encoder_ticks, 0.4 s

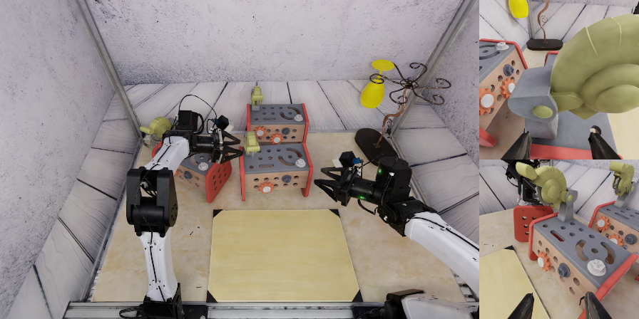R joints 11 69 41 6 -43 -16, 328 -128 232, 55 79 -28, 82 -57 1, 44. L joints -2 121 99 -33 70 50, 471 123 209, 15 -95 -28, -99 -17 3, 50. Camera -125 94 848, 65 2 -76, 1 -100 -2
2175,2837,2514,2112,1554,1863,44,2020,3424,3174,1677,2842,2615,50

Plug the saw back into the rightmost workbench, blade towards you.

2173,2837,2497,2100,1546,1852,44,2006,3110,2899,1978,2598,2275,50
